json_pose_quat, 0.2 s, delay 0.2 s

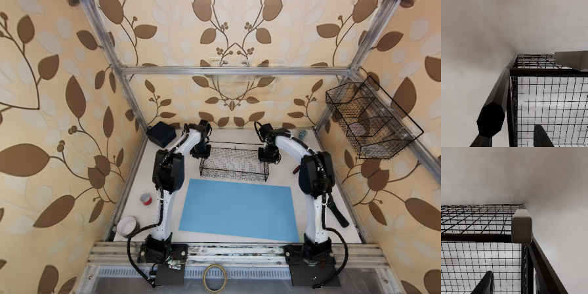R 430 -173 68, 13 1 -99, -10 -99 -3, 35. L 455 169 70, 13 0 -99, -10 -99 -2, 35. Camera -134 60 880, 63 1 -77, 1 -100 0
{"right": {"position": [0.430, -0.173, 0.068], "rotation": [0.010, -0.996, 0.049, -0.067], "gripper": 0.035}, "left": {"position": [0.455, 0.169, 0.070], "rotation": [0.004, -0.997, 0.050, -0.066], "gripper": 0.035}}

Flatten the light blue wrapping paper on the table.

{"right": {"position": [0.416, -0.178, 0.095], "rotation": [0.001, -0.998, 0.043, -0.039], "gripper": 0.036}, "left": {"position": [0.443, 0.171, 0.096], "rotation": [0.000, -0.998, 0.044, -0.042]}}
